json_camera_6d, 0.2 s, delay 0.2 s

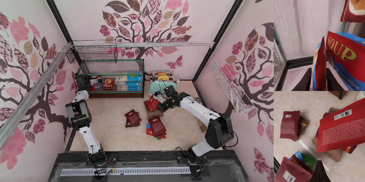R 165 136 847, -45 42 79, 72 -35 60, 0. L -405 -116 973, -4 -55 83, 5 83 55, 29. Camera 883, -1 -64 -77
{"right": {"position": [0.165, 0.136, 0.847], "rotation": [-0.524, -0.839, 0.145, 0.723, -0.348, 0.597], "gripper": 0.000}, "left": {"position": [-0.405, -0.116, 0.973], "rotation": [0.998, -0.060, 0.008, 0.045, 0.832, 0.553], "gripper": 0.029}}

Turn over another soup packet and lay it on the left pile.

{"right": {"position": [0.165, 0.136, 0.847], "rotation": [-0.524, -0.839, 0.145, 0.723, -0.348, 0.597], "gripper": 0.000}, "left": {"position": [-0.398, -0.118, 0.974], "rotation": [0.998, -0.068, -0.009, 0.061, 0.832, 0.552], "gripper": 0.025}}
